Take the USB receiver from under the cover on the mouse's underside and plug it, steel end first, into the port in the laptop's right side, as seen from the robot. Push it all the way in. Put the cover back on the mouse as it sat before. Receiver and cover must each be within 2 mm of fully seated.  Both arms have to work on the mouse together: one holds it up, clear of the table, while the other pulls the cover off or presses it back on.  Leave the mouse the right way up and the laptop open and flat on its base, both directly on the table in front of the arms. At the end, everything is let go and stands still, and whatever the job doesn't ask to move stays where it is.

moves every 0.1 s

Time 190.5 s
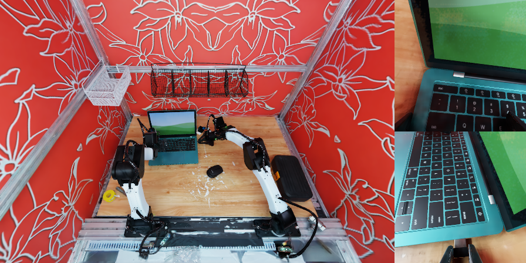C550 R502714410420560507508498600014 L436713405497565576598488514097

R496497501 L533495504501510493500
R496498501 L534495504501510494500
R496498501 L534495504501510494500
R496498501 L533494504501510493500
R497498501 L533495504501510493500
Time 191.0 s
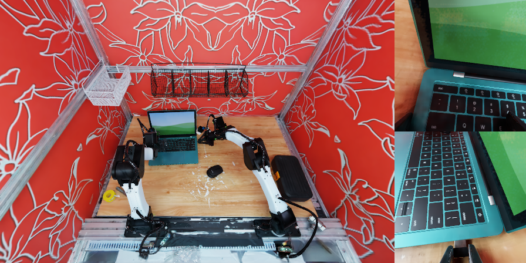C550 R501714410420560507508498600014 L436713405497565576598488514097

R497498501 L533495504501510494500
R496498500 L534495504501510494500
R494497500501497502500 L533495504501510493500
R493497500501497502500 L533495504501510493500
R493497500501496502500 L533494504501510494500
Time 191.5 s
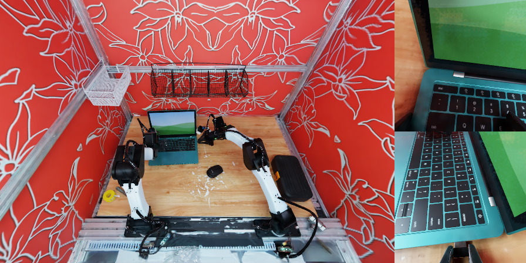C550 R501714410419559505507500600014 L436713405497565576598488514097

R491497500502496502500 L534495504501510494500
R490496500503496502500 L533495504501510494500
R490496500504496502500 L533495504501510493500
R490497500505497502500 L533495504501510494500
R490497500505497502500 L534494504501510494500
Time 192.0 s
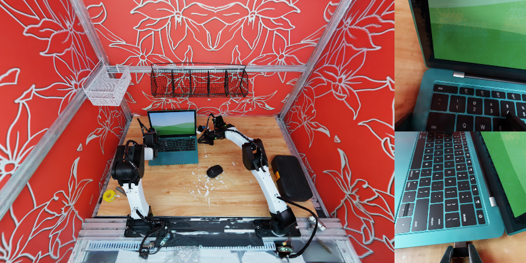C550 R501714410419559503505502600014 L436713405497565576598488514097

R491497500505497502500 L533495504501510494500
R491497500505497502500 L533495504501510493500
R490496500505497502500 L534495504501510493500
R490497500505497502500 L533495504501510494500
R491497500504497502500 L533495504501510494500
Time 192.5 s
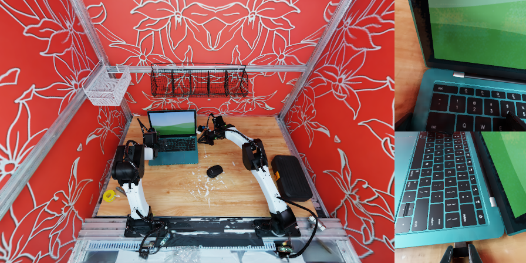C550 R501714410419559503505501600014 L436713405497565576598488514097

R490496499505497502500 L535495504501510493500
R489496499506497502500 L535494504501510493500
R488495498506497502500 L536494504501510494500
R487495498507497503500 L537495504501510494500
R486495497507497503500 L538494504501510493500
R485494497507497503500 L539494504501510493500
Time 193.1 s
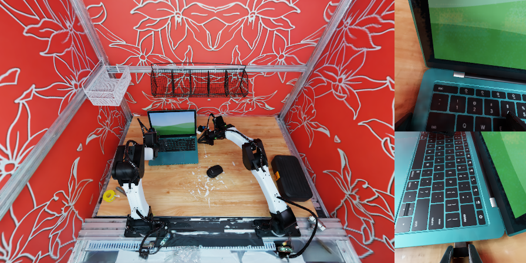C550 R501714410418558503504501600014 L436713405497565576598488514097

R484494497508497502500 L540494504501510493500
R483493496508498501500 L541494504501510493500
R483493496508498501500 L541494504501510493500
R484493496508498500500 L541494504501510493500
R484494496507498500500 L541494503501511492500
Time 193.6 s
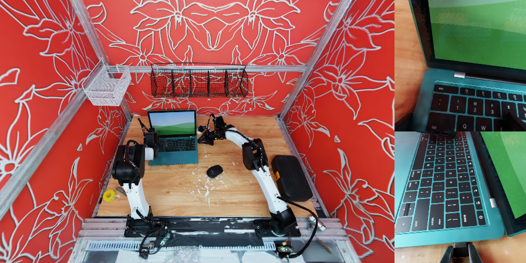C550 R501714410418557503504500600014 L436713405496565576598489515097

R484494496507498500500 L541494503501511492500
R484494496507498500500 L541494503501511492500
R484494496507498500500 L541494503501511492500
R484494496507498500500 L541494503501511492500
R484494496507498500500 L541494503501511492500
R483493496508498500500 L543494503501511492500
R481492495508497500500 L546494504501511492500
R480492495508497500500 L548494504501511492500
R478491495509497500500 L550494504501511492500
R477490494509497500500 L552494504501511492500
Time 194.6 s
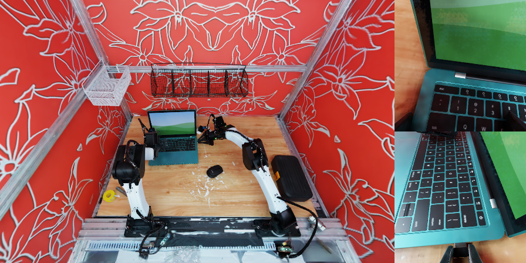C550 R501714410418557503504500600014 L436713405494565576598489517097

R476490494509497500500 L554494504500512492500
R475489494509497500500 L556494504500513492500
R475488493508496500500 L558494504501513492500
R476489493508496500500 L558494504501514492500
R476489493508496500500 L558494504501514492500
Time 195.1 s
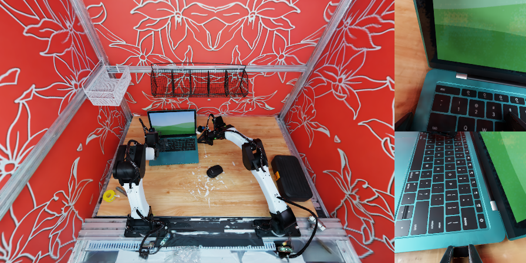C550 R500714411418558504504498600014 L436713405492565576598489519097

R476489492507496501500 L558494503501515492500
R476489492507496501500 L558494503501515492500
R475489491507496501500 L557494503501515492500
R475489492507496501500 L557494504501516492500
R476489491507496501500 L558494503501516492500
R476489492507496501500 L558494503501516492500
R479490493506496501500 L551494503501514493500
R482491494506497501500 L545495503500512494500
R484492495505497501500 L539496502500510495500
R487494496504498501500 L533496502500508496500
R489495496503498501500 L528497502500507497500
R491495497503499500500 L524497501500506497500
R492496497 L522497501500505498500
R492496497 L522497501500505498500
R494497498502499500500 L519498501500504498500
R495497498 L516498501500503499500
R496498499501500500500 L513498501
R498498499 L510499500500501500500
R498498499 L510499500
R498499499 L510499500
R498499499 L510499500
R498498499 L510499500
R498499499 L510499500
R498498499 L510499500
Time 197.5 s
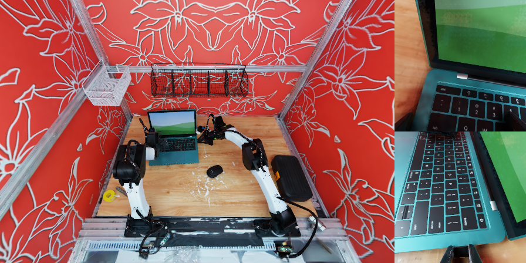C550 R500714411418558504504498600014 L436713405491565576597489520097

R498498499 L510499500
R498499499 L510499500
R498499499 L510499500
R498499499501500500523 L510499500
R498499499501500500523 L510499500
R498499498500500500516 L510499501
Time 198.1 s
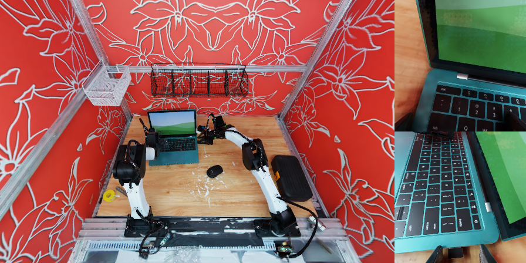C550 R500713412418557506504495600035 L436713405491565576597489521097

R498501494 L510499500
R498501494 L510499500
R498501494 L510499500
R499501494 L510499500
R500500494 L510499500
R503499494 L510499500
R505498494 L510499500
R509496494 L510499500
R512494494 L510499500
R514493495 L510499500
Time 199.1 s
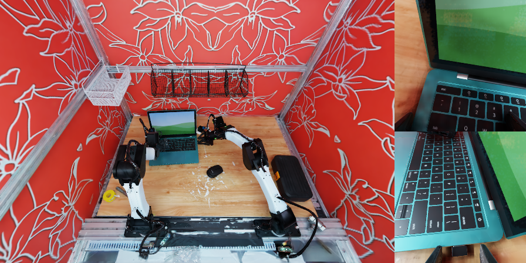C550 R500714411418557505504497600036 L436713405491565576597490521097

R513491498 L510499500
R516486501 L510499500
R520482503 L510499500
R520482505503501499500 L510499500
R518482507503501499500 L510499500
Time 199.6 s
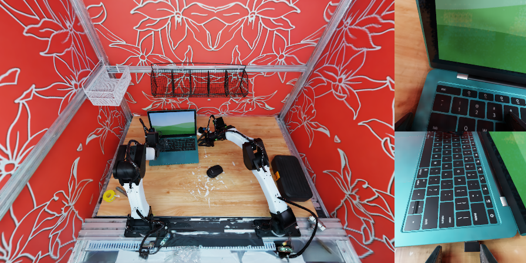C550 R501714408418557501502500600036 L436713405491565576597490521097

R515482508504502499500 L510499500
R515482509503502500500 L510499500
R515482509503502500500 L510499500
R515482509503502499500 L510499500
R514483508503502500500 L510499500
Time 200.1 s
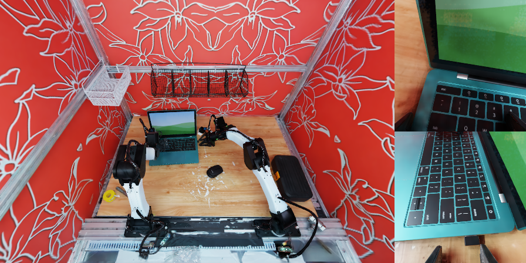C550 R503713408419558501502501600036 L436713405491565576597490521097

R509485508503502500500 L510499500
R503489507504501501500 L510499500
R499496504 L510499500
R497501502 L510499500
R497501502 L510499500
R498501502 L510499500
